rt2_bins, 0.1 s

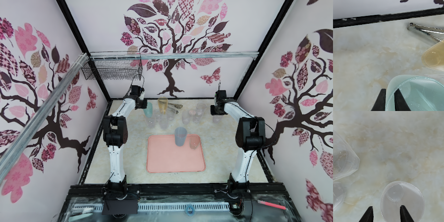R 498 -312 114, 48 -12 -87, -9 -99 8, 34. L 564 227 130, 56 -16 -81, -18 -98 7, 11. Camera -138 47 896, 64 0 -77, -1 -100 -1

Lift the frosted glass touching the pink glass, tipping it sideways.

0 128 128 128 128 128 128 156 128 128 128 128 128 128 237
